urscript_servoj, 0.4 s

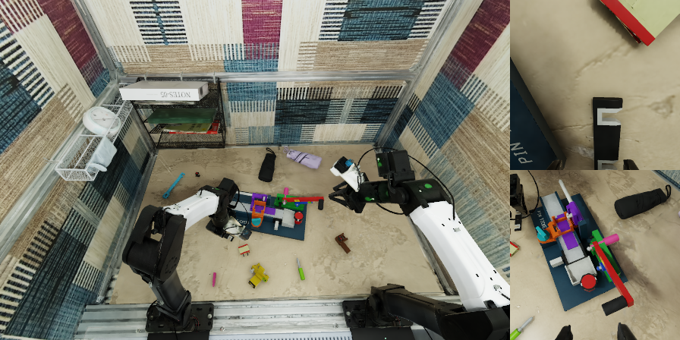R joints 8 67 71 -55 -31 -33, 281 -175 266, 44 59 -68, 79 -61 -2, 32. L joints -24 98 60 -48 -1 97, 281 186 34, 5 -1 -100, -87 50 -5, 39. Camera -109 69 863, 63 0 -78, -2 -100 -1
servoj([0.1426, 1.1716, 1.2363, -0.9629, -0.5442, -0.5692]) # right
rq_move(164) # right
servoj([-0.4147, 1.7179, 1.0513, -0.8354, -0.0116, 1.6899]) # left
rq_move(143) # left

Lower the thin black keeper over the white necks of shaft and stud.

servoj([0.1426, 1.1716, 1.2363, -0.9629, -0.5417, -0.5692]) # right
rq_move(162) # right
servoj([-0.4113, 1.7611, 1.0083, -0.7881, -0.0059, 1.6861]) # left
rq_move(142) # left
